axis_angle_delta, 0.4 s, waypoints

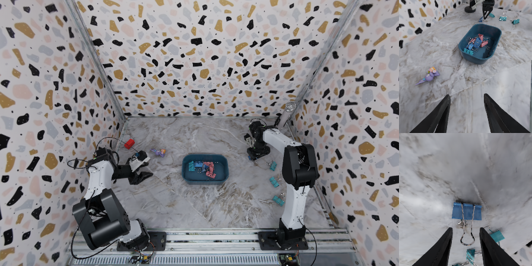R 401 -265 40, 5 -13 -99, 39 -91 14, 43. L 265 296 153, 39 -70 -59, -87 -49 0, 59. Camera -123 74 891, 64 -2 -77, -1 -100 2

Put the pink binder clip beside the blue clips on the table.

right position: -0.9 3.1 6.3; rotation: 0.24 0.15 0.96 3.5; gripper: 4.4
left position: 0.0 0.0 0.0; gripper: 6.0
